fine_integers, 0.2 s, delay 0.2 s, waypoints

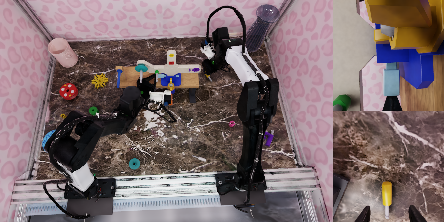R 510 -231 52, 22 10 -97, 41 -91 0, 49. L 433 31 138, 86 -47 -17, -14 8 -99, 0. Camera 5 -2 879, 34 -1 -94, -4 -100 0
51001,-23104,5223,-29981,-6471,-3628,4940,43328,3102,13799,-10126,17209,-14515,0

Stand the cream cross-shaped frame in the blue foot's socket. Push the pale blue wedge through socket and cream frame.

50991,-23131,5237,-29978,-6459,-3705,4904,41703,5035,14279,-9561,17734,-15176,0
